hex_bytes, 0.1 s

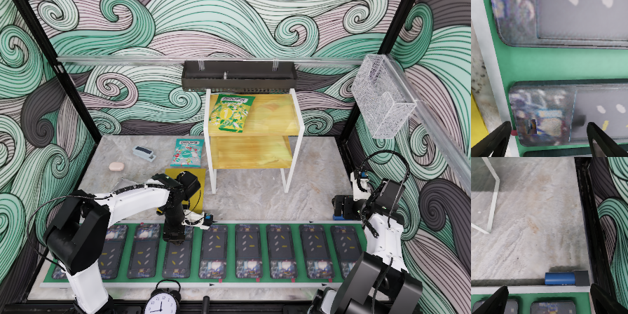R 372 745 445, -1 72 69, 100 1 0, 90. L -183 836 382, -1 100 -6, 1 -6 -100, 78. Camera 887, 0 76 65, 100 -1 0

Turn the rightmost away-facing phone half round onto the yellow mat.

800800800800800800082801804825800800800261
